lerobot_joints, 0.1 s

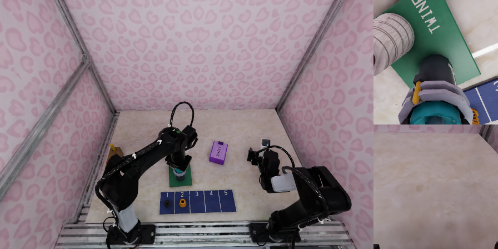R joints 2 90 16 52 13 0, 367 -328 80, 90 -20 -38, -17 -98 10, 92. L joints -39 101 83 -71 0 -13, 253 99 125, -1 -1 -100, -44 -90 1, 42. Camera -115 61 884, 64 0 -77, -1 -100 -1
{"right_j1.pos": 1.9, "right_j2.pos": 90.5, "right_j3.pos": 16.1, "right_j4.pos": 51.8, "right_j5.pos": 13.5, "right_j6.pos": -0.3, "right_grip.pos": 100, "left_j1.pos": -38.6, "left_j2.pos": 101.3, "left_j3.pos": 82.9, "left_j4.pos": -71.0, "left_j5.pos": 0.5, "left_j6.pos": -12.5, "left_grip.pos": 46}

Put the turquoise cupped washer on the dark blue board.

{"right_j1.pos": 1.9, "right_j2.pos": 90.5, "right_j3.pos": 16.1, "right_j4.pos": 51.8, "right_j5.pos": 13.5, "right_j6.pos": -0.3, "right_grip.pos": 100, "left_j1.pos": -38.9, "left_j2.pos": 101.2, "left_j3.pos": 84.4, "left_j4.pos": -72.8, "left_j5.pos": 0.2, "left_j6.pos": -12.8, "left_grip.pos": 40}
